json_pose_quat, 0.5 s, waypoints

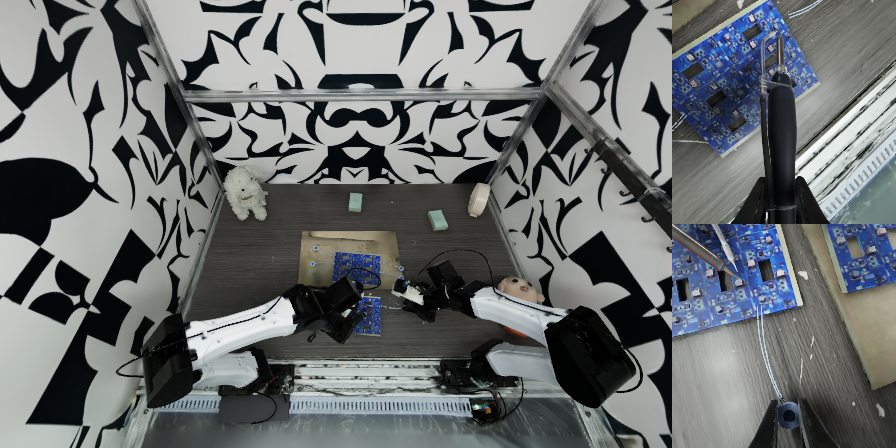R 190 -137 35, 17 52 -84, 94 -33 -1, 16. L 104 64 115, 8 -36 -93, -65 -73 23, 18. Camera -131 93 900, 60 -2 -80, -3 -100 0
{"right": {"position": [0.190, -0.137, 0.035], "rotation": [0.169, -0.782, -0.554, -0.231], "gripper": 0.016}, "left": {"position": [0.104, 0.064, 0.115], "rotation": [0.160, 0.924, -0.333, 0.099], "gripper": 0.018}}

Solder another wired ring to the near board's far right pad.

{"right": {"position": [0.193, -0.135, 0.025], "rotation": [0.167, -0.781, -0.553, -0.238], "gripper": 0.013}, "left": {"gripper": 0.000}}
